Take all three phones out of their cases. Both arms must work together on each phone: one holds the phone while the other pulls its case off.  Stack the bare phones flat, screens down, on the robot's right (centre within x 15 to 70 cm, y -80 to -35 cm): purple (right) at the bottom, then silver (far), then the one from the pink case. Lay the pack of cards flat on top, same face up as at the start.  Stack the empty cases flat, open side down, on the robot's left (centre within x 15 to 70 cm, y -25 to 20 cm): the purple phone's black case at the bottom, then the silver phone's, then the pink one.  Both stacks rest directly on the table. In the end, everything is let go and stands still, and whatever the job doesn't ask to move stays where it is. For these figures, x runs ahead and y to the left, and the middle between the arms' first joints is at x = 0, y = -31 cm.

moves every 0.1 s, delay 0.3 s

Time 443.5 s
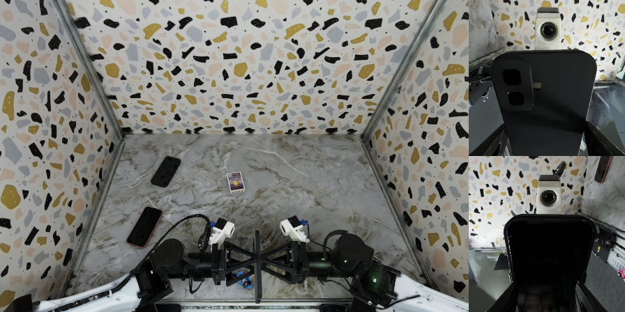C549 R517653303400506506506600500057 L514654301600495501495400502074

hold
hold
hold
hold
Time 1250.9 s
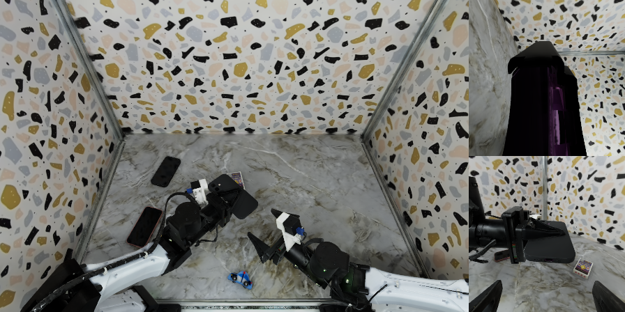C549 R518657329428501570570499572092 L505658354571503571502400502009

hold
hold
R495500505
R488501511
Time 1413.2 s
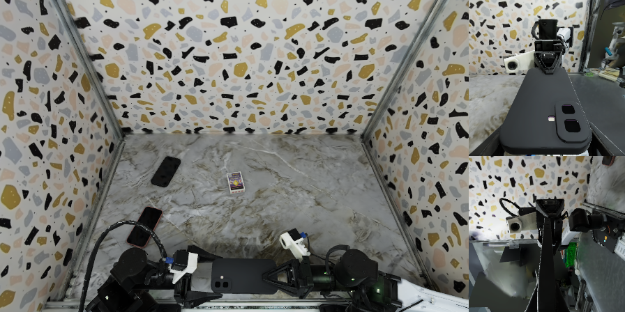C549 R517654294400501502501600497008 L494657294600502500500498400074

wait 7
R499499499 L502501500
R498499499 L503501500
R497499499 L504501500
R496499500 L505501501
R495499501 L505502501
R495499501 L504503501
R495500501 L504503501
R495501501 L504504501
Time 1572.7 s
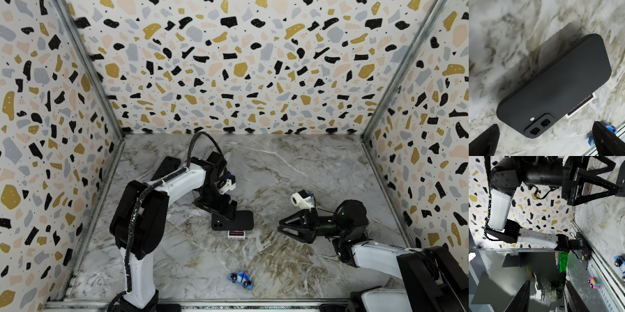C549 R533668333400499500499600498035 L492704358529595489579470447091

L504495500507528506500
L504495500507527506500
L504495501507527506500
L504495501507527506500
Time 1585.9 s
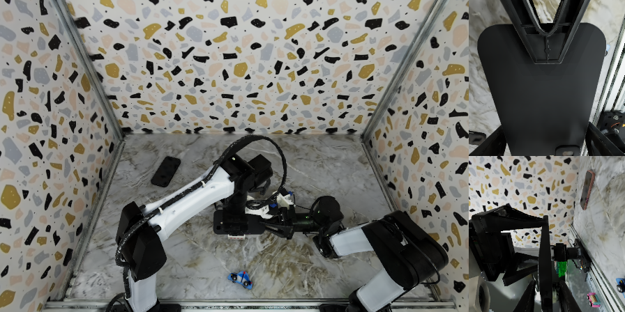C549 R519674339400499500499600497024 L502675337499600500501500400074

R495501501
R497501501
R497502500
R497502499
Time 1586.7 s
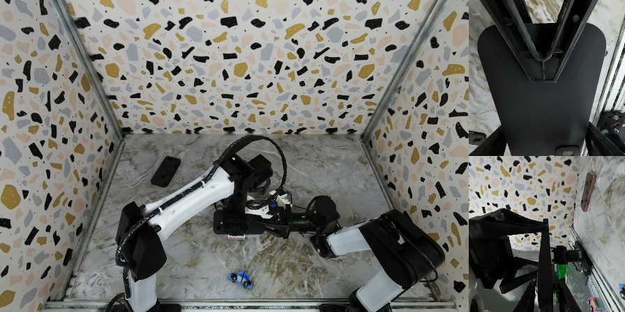C549 R517674339400499501499600497024 L502675337499600500501500400074

hold
hold
R500499500500500500495
R500499500500500500495
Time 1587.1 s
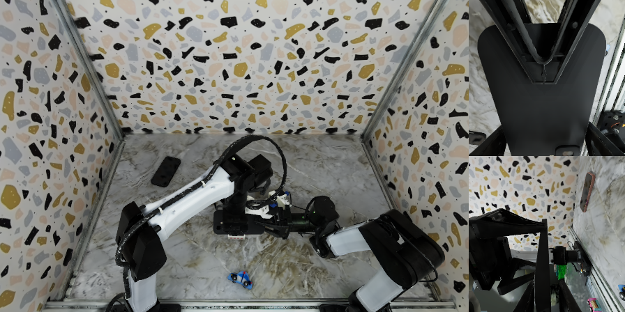C549 R516675339400499501499600498024 L502675337499600500501500400074

R500499500500500500495
R500499500501500500495
R500498500501500500495
R500498500501500500495
R500499499500500500495
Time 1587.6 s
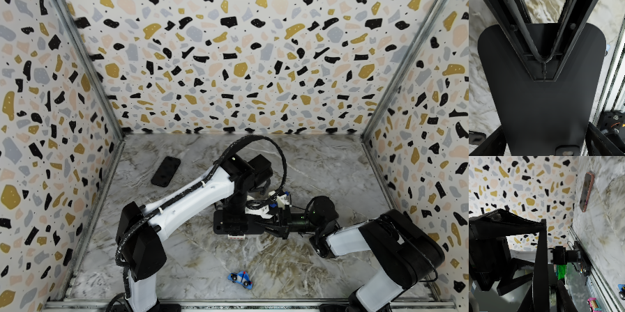C549 R516675339400500501500600497018 L502675337499600500501500400074

R500499499500500500495
R500500499499500500495
R500501499499500500495
R500501499499500500495
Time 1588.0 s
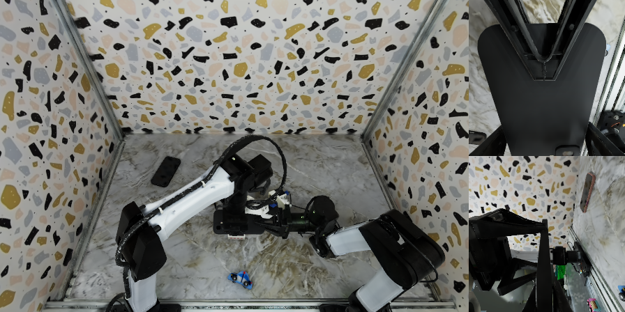C549 R516674339400499501499600498012 L501675337499600500501500400074

R500502499497500499495
R500502499497500499495
R500502499497500499495
R500502500497500500508
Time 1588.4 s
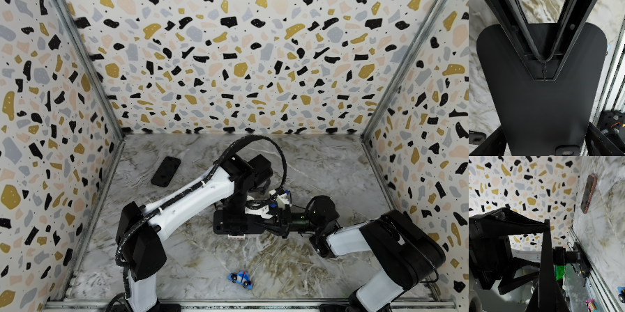C549 R516674339400499501499600501009 L501675337499600500501500400074

R500502500
R501502500
R501502500
R501502500
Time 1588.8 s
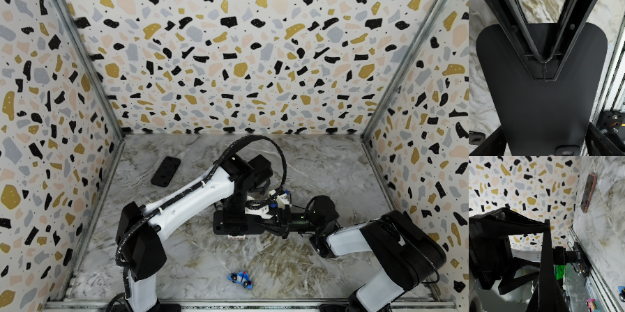C549 R516674339400499501499600500009 L501675337499600500501500400074

R501502500
R501502501
R501502501
R501502501
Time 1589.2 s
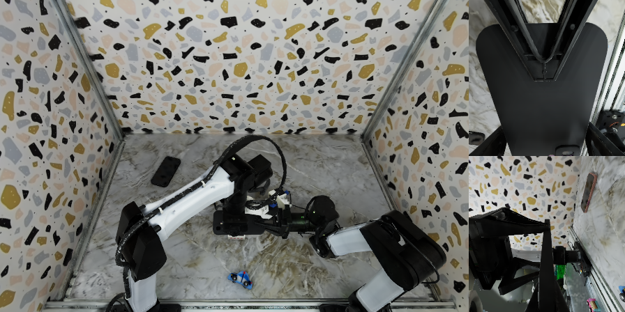C549 R516674339400499501499600500009 L501675337499600499502499400074

R500502500
R500502500
R500502500
R500502500
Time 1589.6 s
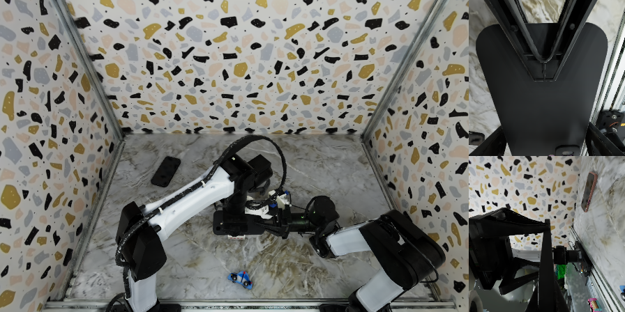C549 R516674339400499500499600499009 L501675337499600499502499400074

R500502500500500499490
R500502500
hold
hold
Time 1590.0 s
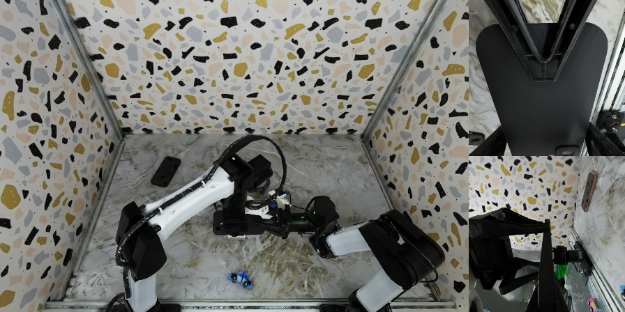C549 R516674339400499500499600499009 L501675337499600499502499400074

hold
hold
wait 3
L500500500501501500519
L500500500501501500519
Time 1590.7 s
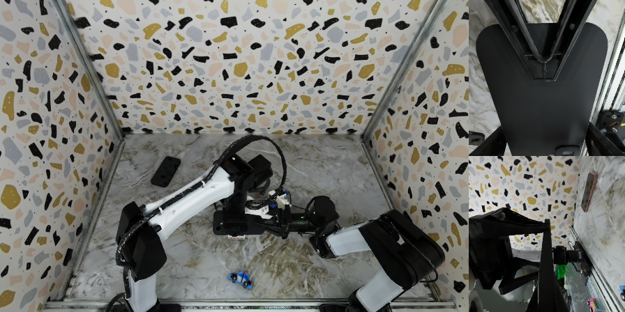C549 R516674339400499501499600499009 L501675337499600499502499400074

L499500499500500500514
R500490500507499503493 L497500498
R500486500510499505493 L495500497
R499485500510499505493 L496500497
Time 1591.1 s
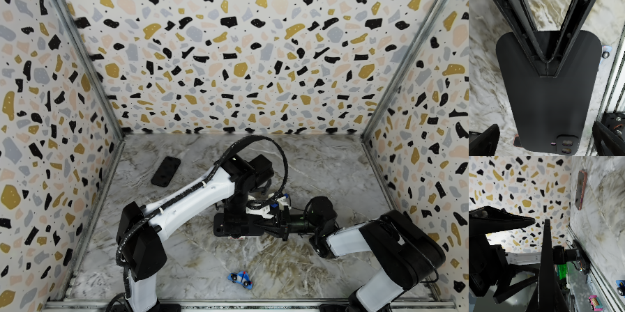C549 R516678339400503501503599490008 L503675338500600502500502400091

R499486500510499505493 L496500496
R499488500509499504493 L496500496
R500490500507499503493 L497500496
R499493500505499502493 L498500497
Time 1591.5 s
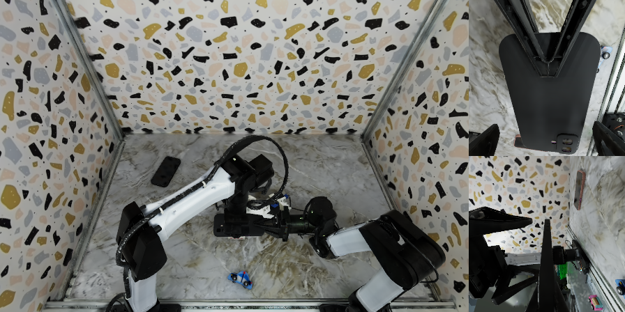C549 R516677339400503502503600491008 L503675338500600502500502400091

R499495500503499501493 L499500498
R499496500
R500497500
R500497501
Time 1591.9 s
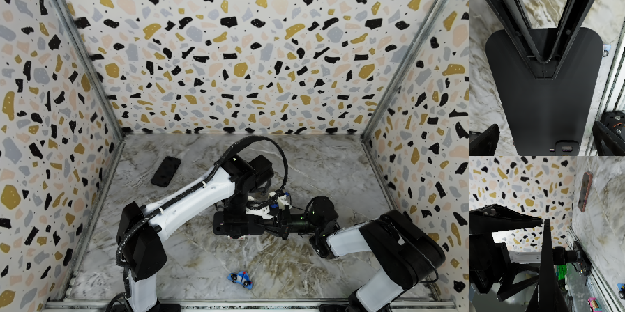C549 R516675339400500502500600496008 L502675337499600501500501400091

R499498500
R499498500
hold
hold
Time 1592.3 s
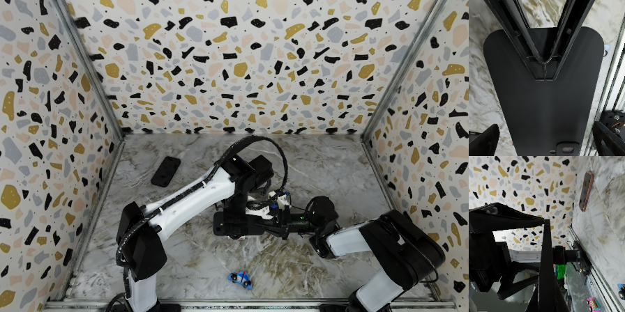C549 R516675339400500501500600497008 L502675337499600500500500400091

hold
L499495500
L499490500
L500486500500500497500
L502483501500499493500
L503483500499498487500
L503482501499497481500
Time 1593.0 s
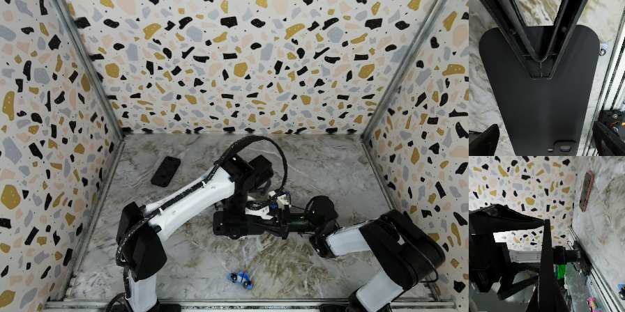C549 R516675339400500501500600497008 L502674337499600500500500400091

L506479501499497476500
L508480501498497474500
L513478502498498473500
L515477502498499472500
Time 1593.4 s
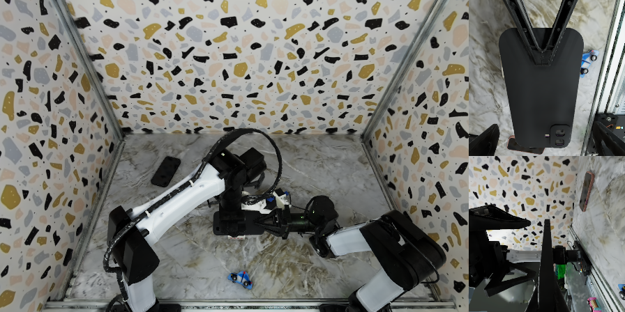C549 R516675339400500501500600497008 L501669336511599499505498400091

L515473501499500471500
L514470500500501471500
L513466500502502470500
L512464500503503470500
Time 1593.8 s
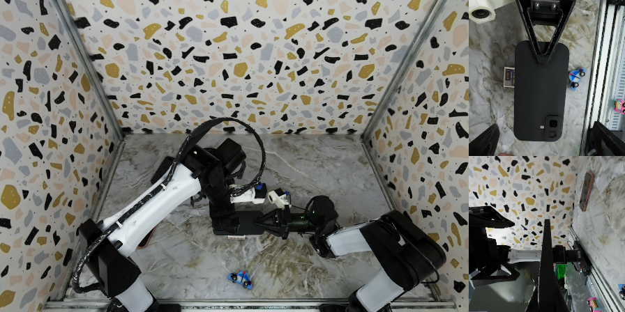C549 R516675339400500501500600497008 L501661335535594498510494401091

L511463499504504470500
L510460499505505470500
L508459497507506470500
L506457496508507470500
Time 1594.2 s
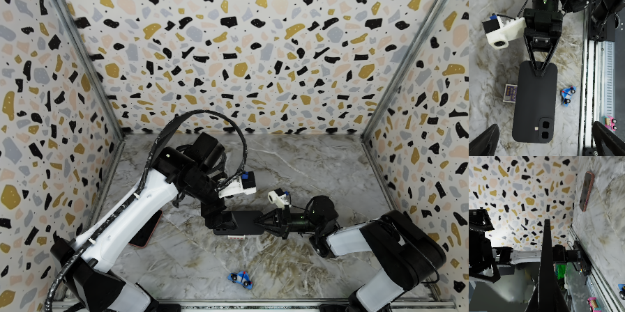C549 R516675339400500501500600497008 L501651334558582499511491401091

L504456492510508470500
L502454491511509470500
L504466494509508478500
L507477500507507485500
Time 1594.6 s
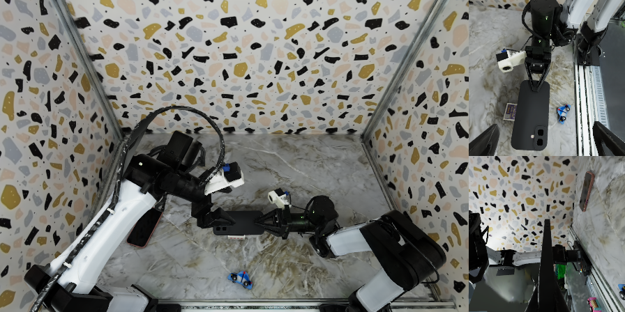C549 R516675339400500501500600497008 L499640331577564502509492401091

L509489504505506491500
L508495507504504494500
L507497508504503496500
L506498508504503496500
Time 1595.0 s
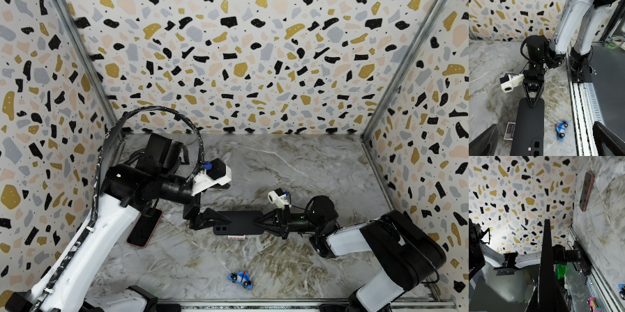C549 R516675339400500501500600497008 L498631327587549502504496400091

L505499508504503497500
L504500506502502498500
L502500504
hold
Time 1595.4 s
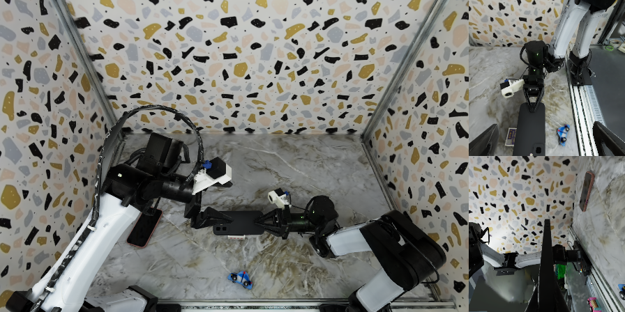C549 R516675339400500501500600497008 L499630328589546500502498400091

hold
hold
hold
R500498499509500500493
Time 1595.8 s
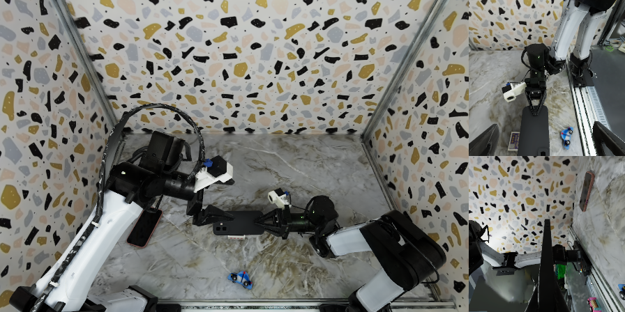C549 R516675339400500501500600497008 L500630329590544500500500400091

R499496498517500500493
R499494497524500500493
R499494497526500499493
R498496497527500498493
R497497497528500498493
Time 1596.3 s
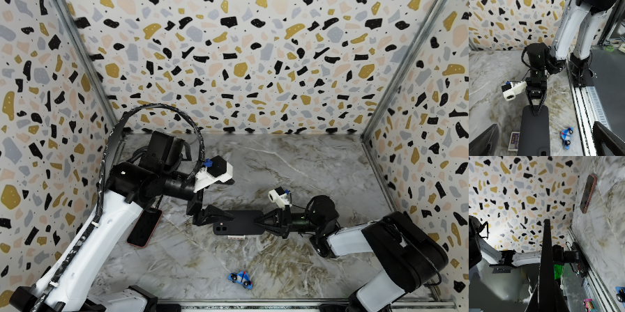C549 R516673338400500501500600506008 L500630329590544500500500400091

R497498498528500498493
R498499498528501498493
R498499498528501498493
R498498498528501498493
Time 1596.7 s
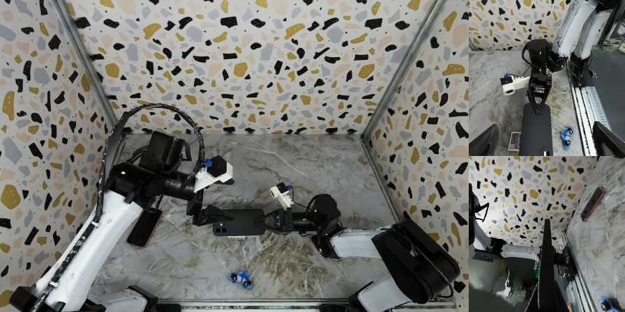C549 R516670337400500499500594533008 L500630329590544500500500400091

R498498498528500498493
R498498498528500498493
R498498498528500498493
R498499497528500497493
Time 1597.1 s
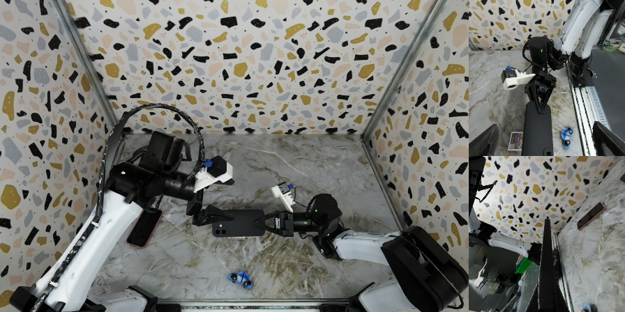C549 R516668335400501499500581558008 L500630329590544500500499400091

R498499497528500497493
R499499497528500497493
R499499497528500498493
R499500496528500497493
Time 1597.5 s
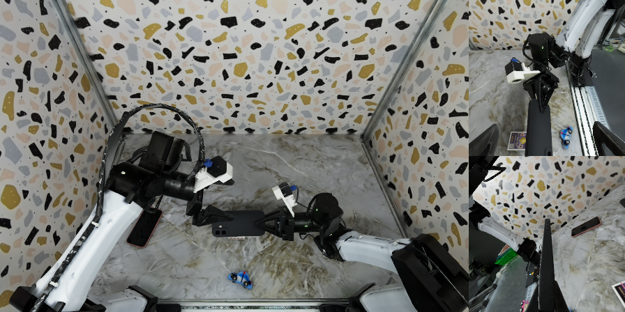C549 R516666333400502499500561579008 L500630329590544500500499400091

R499499496528499497493
R499499495527499497493
R499499496527499497493
R499500495527499497493
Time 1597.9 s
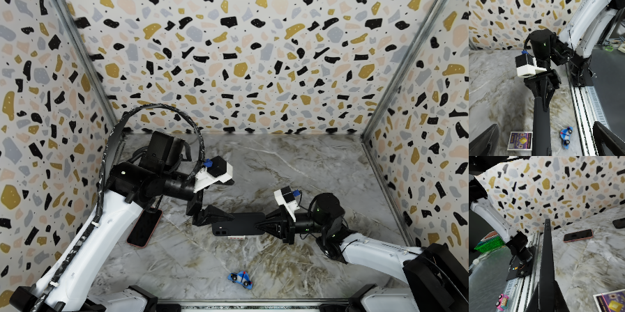C549 R516664331400504499501536593008 L500630329590544500500499400091

R500500495527499497493
R500500495527498497493
R500499495527498497493
R500499495527498497493
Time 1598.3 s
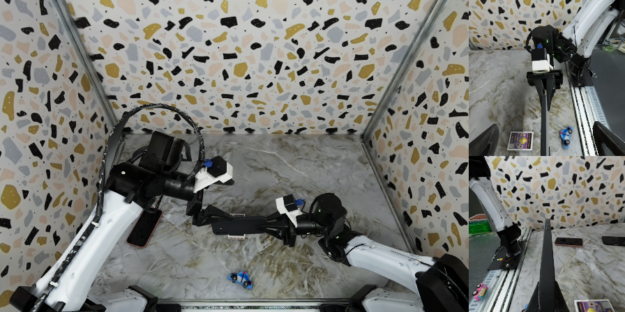C549 R516662329400506500500508600008 L500630329590544500500499400091

R500500494527498497493
R501500494526498497493
R501500494526497497493
R501500494526497497493
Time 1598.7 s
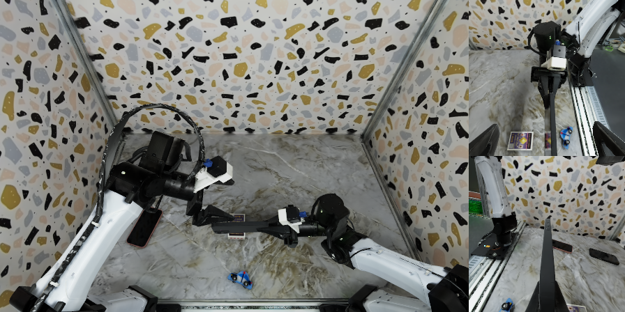C549 R516661326400507499498479598008 L500630329590544500500499400091

R501500494526497497493
R501501493526497497493
R501501493526497497493
R501501493526497497493
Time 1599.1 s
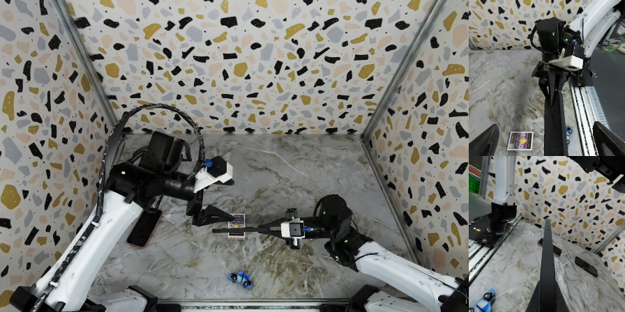C549 R517660324400509499495452588008 L500630329590544500500499400091

R501501493526497496493
R502501493526497496493
R502501493526497496493
R502502492526496496493
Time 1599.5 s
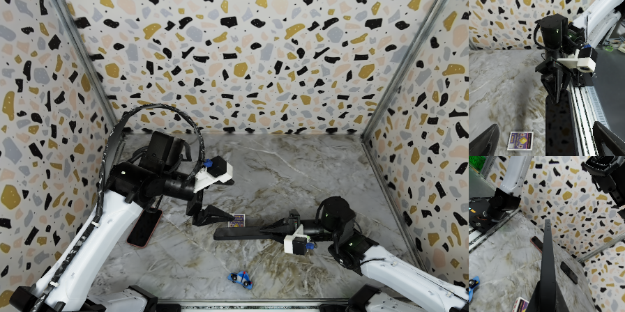C549 R518659321401511499492429570008 L500630329590544500500499400091

R502503492525496496493
R503503492525496496493
R503503492524496497493
R503502493523496497493
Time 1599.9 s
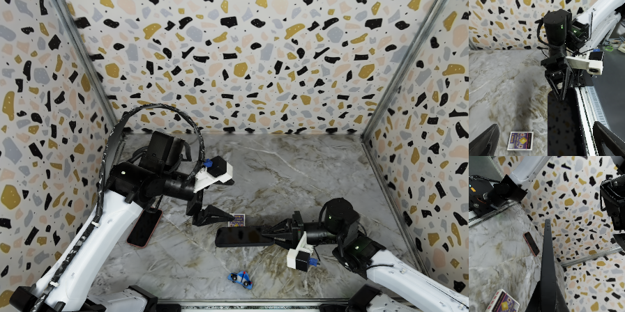C549 R519658318401513499488413547008 L500630329590544500500499400091

R501503494518496497493
R501503494517496497493
R502502494518496497493
R502502495515497497493
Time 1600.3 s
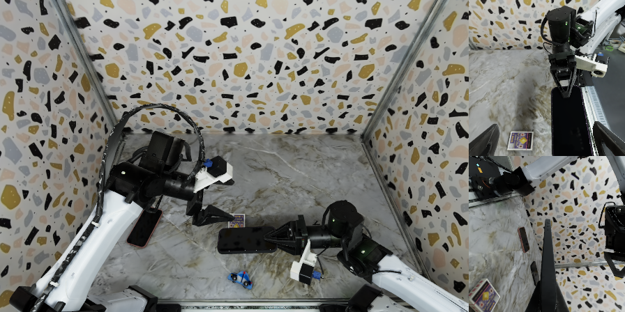C549 R521658315401515500485404522008 L500630329590544500500499400091

R500501497510498498493
R499503499504499498493
R498503500
R498503500
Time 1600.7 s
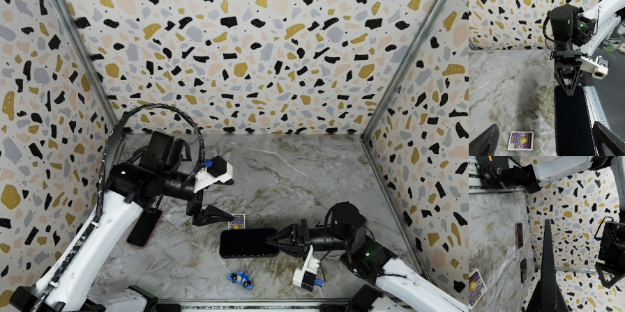C549 R522658314401517500483402503008 L500630329590544500500499400091

R498502500
hold
hold
hold
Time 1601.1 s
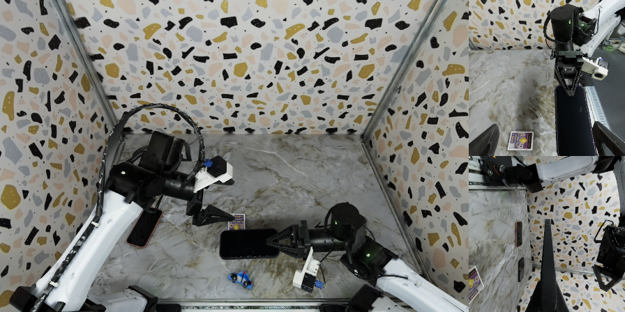C549 R522658313402518500482402500008 L500630329590544500500499400091

hold
hold
hold
hold
